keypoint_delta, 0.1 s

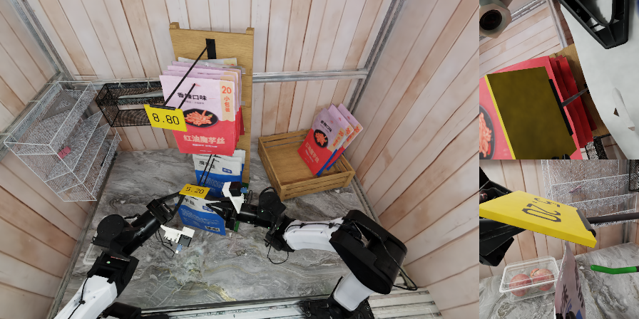R -96 615 362, -97 -6 24, 23 11 97, 3. L -172 558 357, 67 -8 74, -28 89 36, 2. Camera 858, -1 75 66, 100 1 0

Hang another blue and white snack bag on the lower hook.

R500496500501495505499494496 L500500500501496498499504502
